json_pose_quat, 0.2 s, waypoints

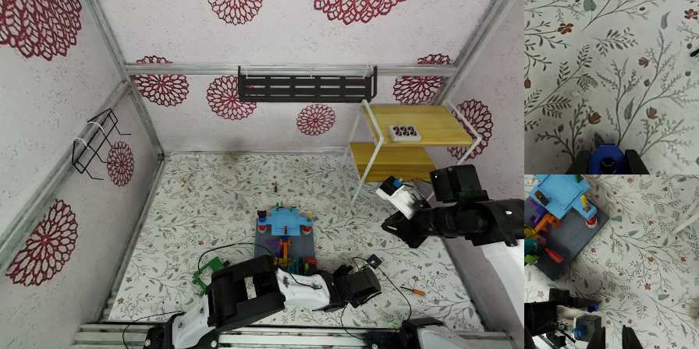R 228 -230 285, 41 32 -86, 62 -78 0, 15. L 172 -210 37, 42 -57 -70, -81 -59 0, 24. Camera -74 76 833, 65 2 -76, 2 -100 -1
{"right": {"position": [0.228, -0.230, 0.285], "rotation": [0.088, -0.910, -0.316, -0.254], "gripper": 0.015}, "left": {"position": [0.172, -0.210, 0.037], "rotation": [0.175, 0.824, -0.416, 0.344], "gripper": 0.024}}

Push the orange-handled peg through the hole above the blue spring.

{"right": {"position": [0.227, -0.237, 0.279], "rotation": [0.083, -0.922, -0.279, -0.255], "gripper": 0.029}, "left": {"position": [0.172, -0.203, 0.047], "rotation": [0.166, 0.828, -0.418, 0.336], "gripper": 0.000}}
